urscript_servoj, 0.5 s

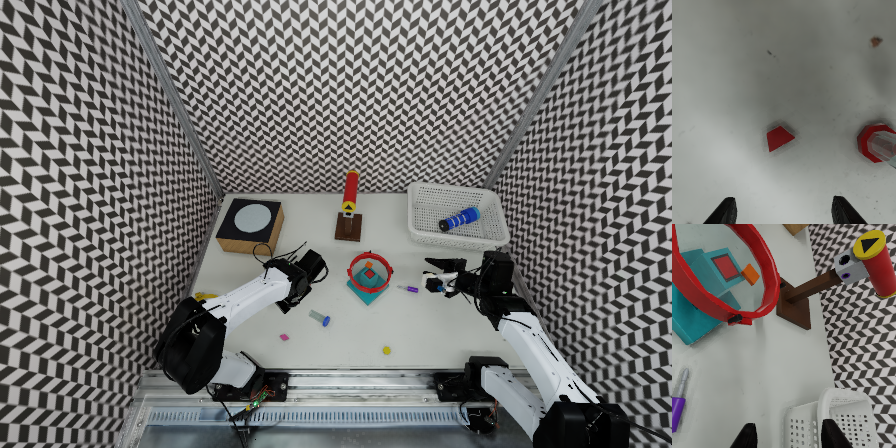R joints -2 52 29 -11 -42 -84, 280 -200 172, 64 64 -42, 61 -9 79, 38. L joints -35 81 51 -54 -22 -79, 235 216 71, 27 24 -93, 70 -71 2, 56. Camera -118 68 881, 62 0 -79, 0 -100 0
servoj([-0.0369, 0.9137, 0.5140, -0.1870, -0.7352, -1.4748]) # right
rq_move(152) # right
servoj([-0.6113, 1.4150, 0.8839, -0.9420, -0.3766, -1.3810]) # left
rq_move(102) # left

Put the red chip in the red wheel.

rq_move(150) # right
servoj([-0.6075, 1.4207, 0.8689, -0.9329, -0.3927, -1.3879]) # left
rq_move(100) # left
